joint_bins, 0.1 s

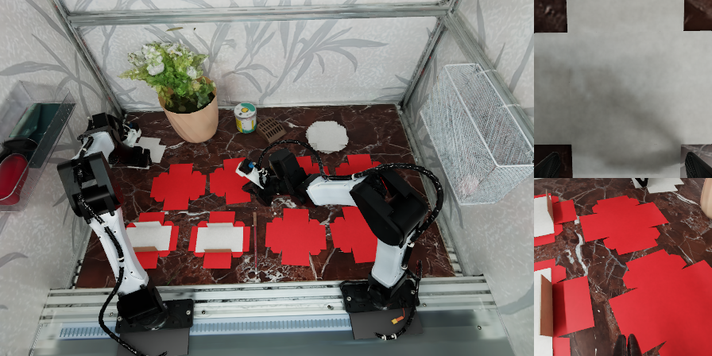R joints 37 104 54 15 -25 -16, 328 41 100, 32 78 -53, 92 -38 -1, 2. L joints 17 138 110 -42 10 27, 525 432 20, 35 -6 -93, -20 -98 -1, 87. Camera -154 3 903, 54 -3 -84, -8 -100 -2

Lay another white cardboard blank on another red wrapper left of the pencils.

128 128 128 128 128 128 7 128 128 128 128 128 128 244
